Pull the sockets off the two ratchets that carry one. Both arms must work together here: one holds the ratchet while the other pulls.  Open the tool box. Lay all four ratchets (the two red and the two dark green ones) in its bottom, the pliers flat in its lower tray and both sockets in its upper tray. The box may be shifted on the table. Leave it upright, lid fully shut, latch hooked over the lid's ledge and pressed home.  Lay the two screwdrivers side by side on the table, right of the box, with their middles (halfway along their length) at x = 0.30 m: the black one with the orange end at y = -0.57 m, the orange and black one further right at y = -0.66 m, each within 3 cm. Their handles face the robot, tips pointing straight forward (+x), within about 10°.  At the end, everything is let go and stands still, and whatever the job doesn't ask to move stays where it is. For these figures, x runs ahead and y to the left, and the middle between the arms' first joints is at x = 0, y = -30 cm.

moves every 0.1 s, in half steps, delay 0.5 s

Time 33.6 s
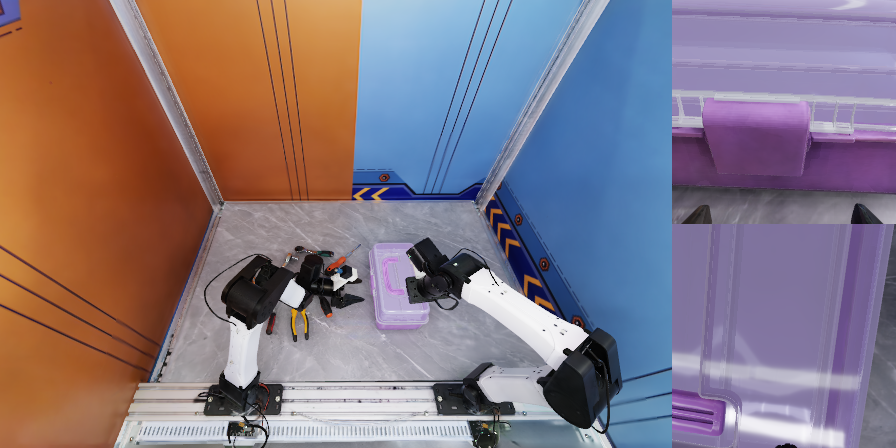C549 R562688342495595530599502513000 L525708354597525504504500400064

R508528481486498495500 L473492486499504508500
R508528481486498495500 L473494488499504508500
R506528480486500495500 L475496488497504508500
R506528480486498495500 L483494489498504506500
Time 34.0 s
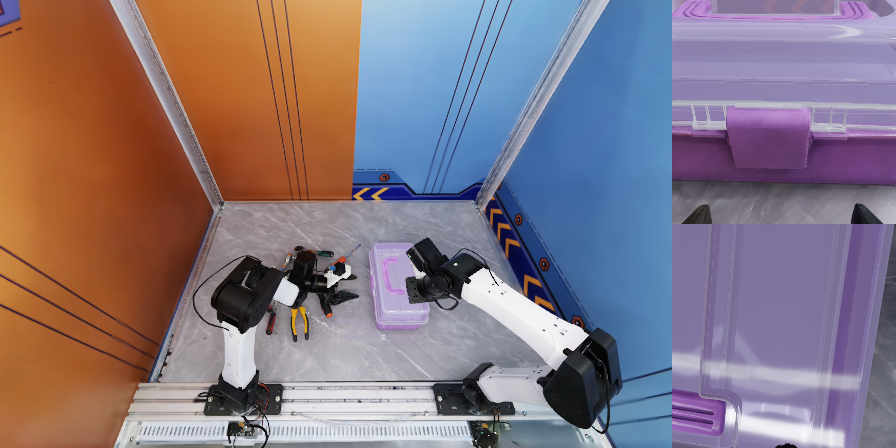C549 R562688342495595530599502513000 L521704355597523505504502400064

R508528481486500495500 L489492489
R507528483486500495500 L495488492
R508528481486500495500 L496486496
R508528481486498495500 L496484496
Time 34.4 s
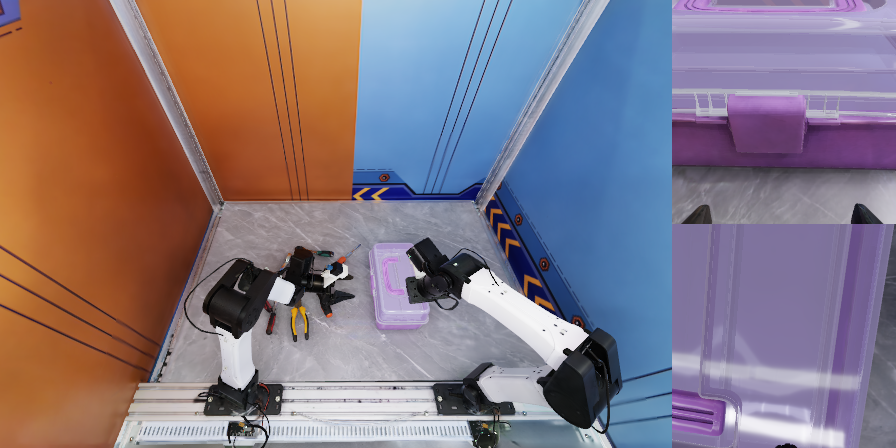C549 R562688342495595530599502513000 L517704355596527504504502400064

R506528480486498495500 L496482498
R508528481486498495500 L496482498
R506528480486500495500 L496482498
R508528481486500495500 L496482498
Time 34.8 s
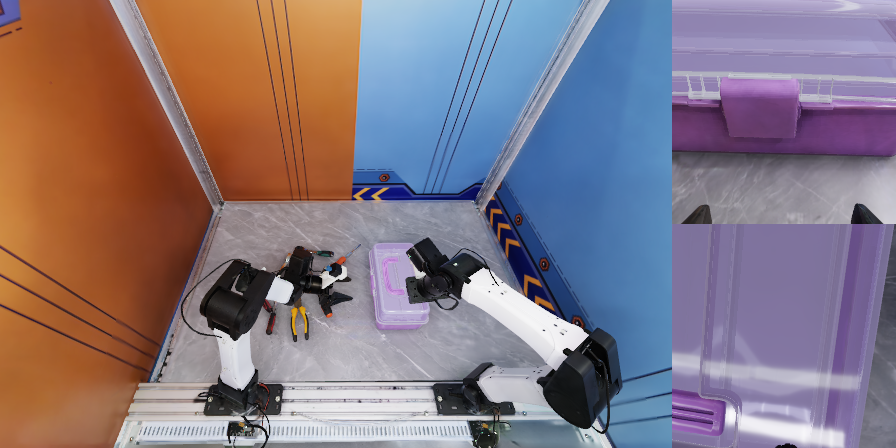C549 R562688342495595530599502513000 L516705353595530503503500400064

R508528481486500495500 L496482498
R508528481486498495500 L498484498
R506528480486498495500 L498488498
R508528481486498495500 L498488498
R508528481486500495500 L498488498
R507528483486500495500 L498488498
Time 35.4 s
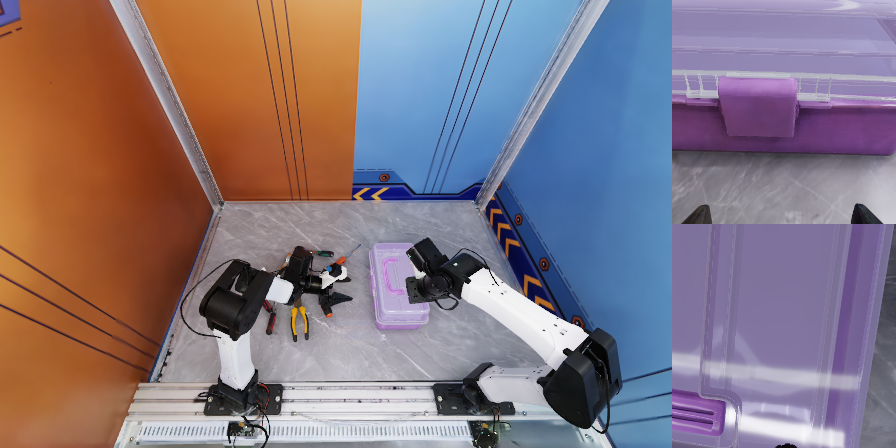C549 R562688342495595530599502513000 L516705353595530503503500400064

R506528480486500495500 L498488500
R506528480486498495500 L498488500
R508528481486498495500 L498490500
R508528481486500495500 L498492500
R507528483486500495500 L498492500
R506528480486498495500 L498492500
R508528481486498495500 L498492500
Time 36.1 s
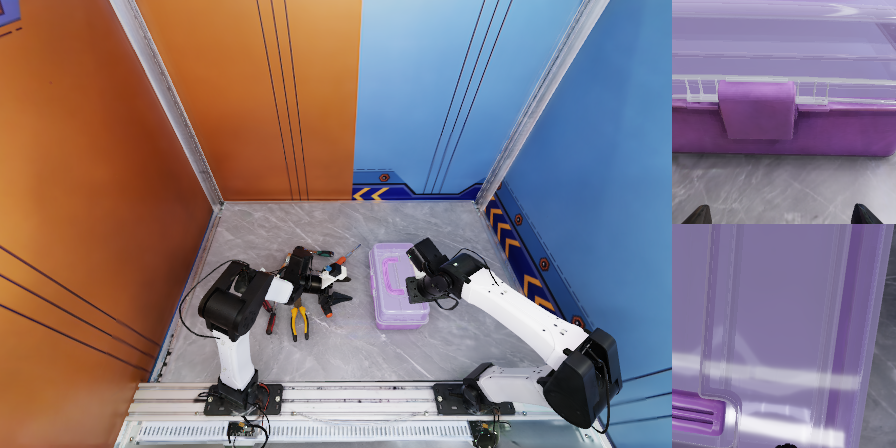C549 R562688342495595530599502513000 L516704353595530503503501400064

R506528480486498495500 L500492500
R508528481486500495500 L500494500
R508528481486500495500
R507528483486500495500
R508528481486498495500
R506528480486498495500 L515508507501502512500
